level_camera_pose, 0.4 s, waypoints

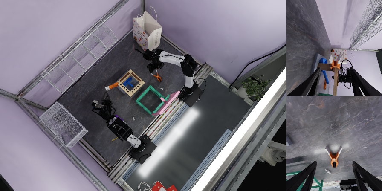R 103 1415 620, -1 100 0, 84 0 55, 83. L -276 1377 387, -8 10 99, -1 -99 10, 65. Camera 1498, 0 96 27, 100 0 0
R526854405499600500584500555083 L431844347492510599499401510065

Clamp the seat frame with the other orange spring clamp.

R526861404500600500582500557084 L431844347492510599499401510066
